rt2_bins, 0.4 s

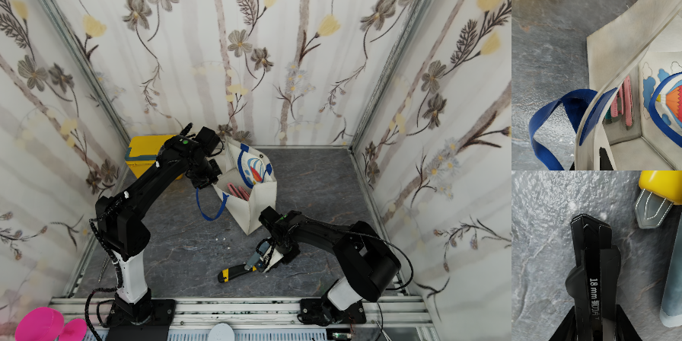R 177 -155 26, -1 -2 -100, 78 62 -2, 32. L 378 98 202, 22 -14 -97, 44 -87 23, 12. Camera -126 -51 892, 63 -1 -78, -1 -100 1

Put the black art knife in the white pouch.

0 138 132 193 152 119 75 255 128 128 128 128 128 128 255
